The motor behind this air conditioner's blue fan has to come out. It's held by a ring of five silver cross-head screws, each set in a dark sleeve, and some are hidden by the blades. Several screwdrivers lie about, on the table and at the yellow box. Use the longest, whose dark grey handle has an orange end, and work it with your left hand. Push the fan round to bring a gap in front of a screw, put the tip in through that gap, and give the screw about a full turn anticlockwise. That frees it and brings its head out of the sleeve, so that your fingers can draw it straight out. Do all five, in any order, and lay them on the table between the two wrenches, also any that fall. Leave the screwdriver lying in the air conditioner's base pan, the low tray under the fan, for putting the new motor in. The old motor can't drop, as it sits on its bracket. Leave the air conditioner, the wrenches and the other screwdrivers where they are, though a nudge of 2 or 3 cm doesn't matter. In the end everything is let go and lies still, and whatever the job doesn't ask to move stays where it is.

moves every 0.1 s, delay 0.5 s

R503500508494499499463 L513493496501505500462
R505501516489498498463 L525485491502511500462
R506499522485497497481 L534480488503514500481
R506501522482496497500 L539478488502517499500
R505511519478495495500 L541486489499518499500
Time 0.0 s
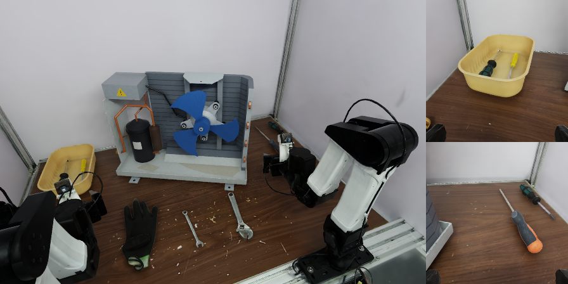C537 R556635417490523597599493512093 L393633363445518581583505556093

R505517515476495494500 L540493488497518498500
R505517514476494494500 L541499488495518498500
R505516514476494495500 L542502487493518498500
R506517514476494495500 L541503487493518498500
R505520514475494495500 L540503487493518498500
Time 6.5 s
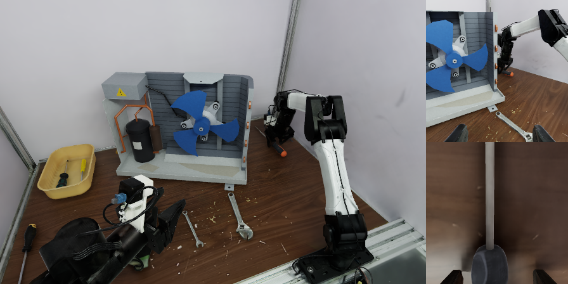C537 R567658462492598518593501536056 L474595333555500583583501445056

R498502498
R499502498
R499502498
R499502498
R499502498
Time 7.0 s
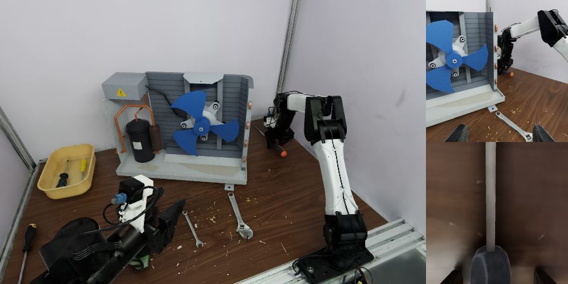C537 R567660461492598517593501536056 L474595333555500583583501445056

R499502498
R499502498
R499502498
R499502498
R499502498499500500460
R499502498499500500460
R500502498500500500464
R501502499500500500477
R501502498499500500477
R501502498499500500477
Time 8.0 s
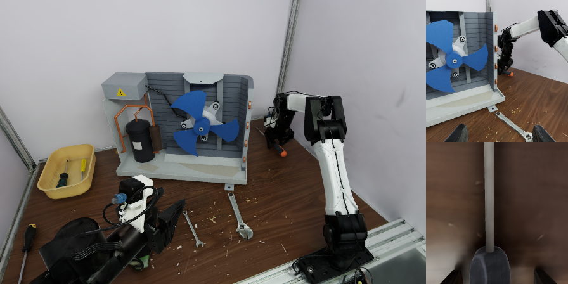C537 R567660461493598517593501536046 L474595333555500583583501445056

R501502498
R501502498
R501502498
R501502498
R501502498
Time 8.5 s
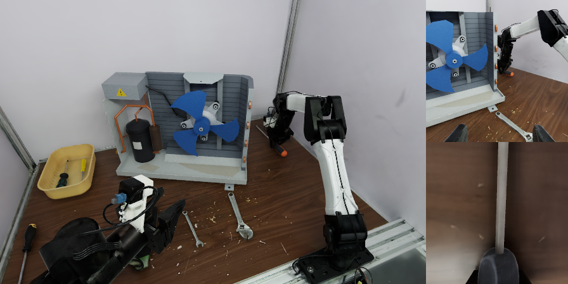C537 R567660462493598518593501536024 L474595333555500583583501445056

R501502498
R501502498
R501502498
R501502498
R501502498
R501502498
R501502498
R501502498
R503483492
R505464486
R506447474499502502490
R507430464500504503490
R505431474504504503490
R503422473509506505490
R503420471512509507490
R503433478511508506490
R503428477512510507490
R503429473513511508490
R503426459512513509490
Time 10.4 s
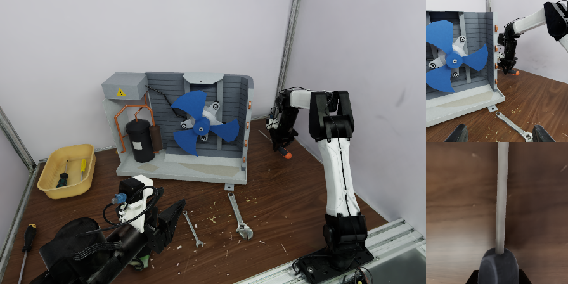C537 R567653449492599508594505534023 L474595333555500583583501445056

R503434472512510507490
R502432472512511508490
R498437467511512509490
R496437452509514510490
R491437452510514510490
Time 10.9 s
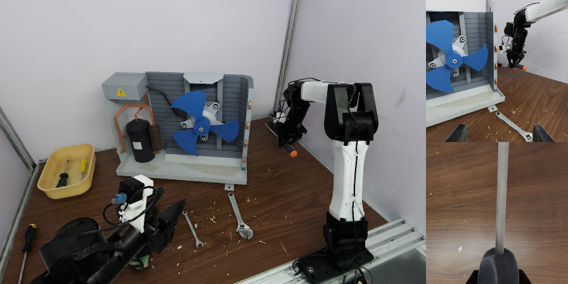C537 R567640436488599510596509525023 L474595333555500583583501445056

R487441458511514510490
R485450464510513510490
R486463475508510508490
R484466475508510509490
R481466474509511509490
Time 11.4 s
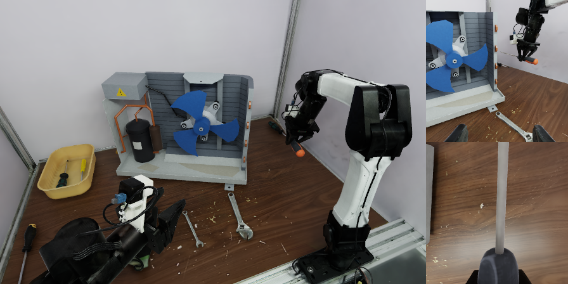C537 R567622416483597515598516510023 L474595333555500583583501445056

R477463468510512510490
R481463476510510509490
R480465477510512509490
R477470478509513509490
R472471473509513509490
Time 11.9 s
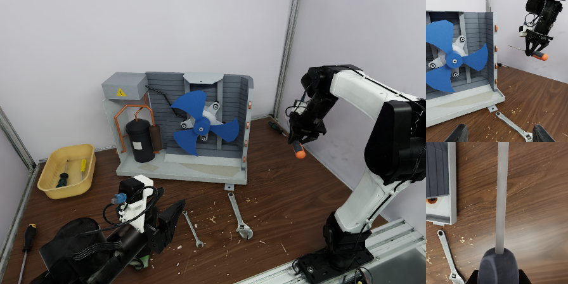C537 R563612402478595520597523497023 L474595333555500583583501445056

R481470481510512508490
R481470484511514509490
R478472485511515509490
R471473482511515510490
R477472490512514510490
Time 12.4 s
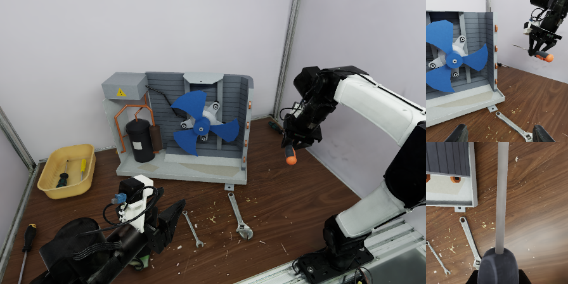C537 R552607390474594523595529487023 L474595333555500583583501445056

R477471496512516511490
R473472498512517511490
R465472494513516512490
R472472500512514512490
R471472504511515513490
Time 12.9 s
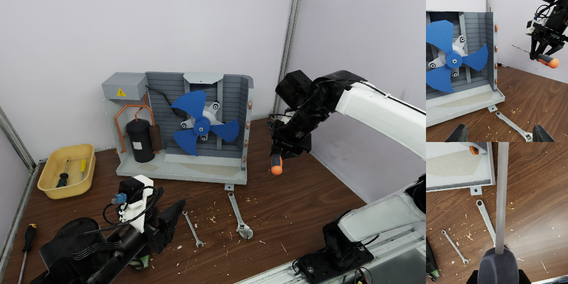C537 R541605377472593526592533480023 L474595333555500583583501445056

R468471506512516513490
R458470501512514514490
R464467504512513515490
R465465506512514517490
R463464505511514517490
